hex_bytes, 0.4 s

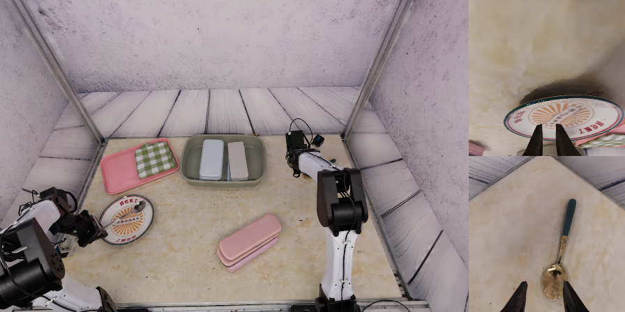R 281 811 644, 44 74 51, 73 3 -69, 34. L -452 829 368, 27 94 21, -65 2 76, 12. Camera 890, -1 76 65, 100 1 0

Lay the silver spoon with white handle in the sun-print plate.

87982888A7747F18949E87FD8097FA7FA7FF802FFF
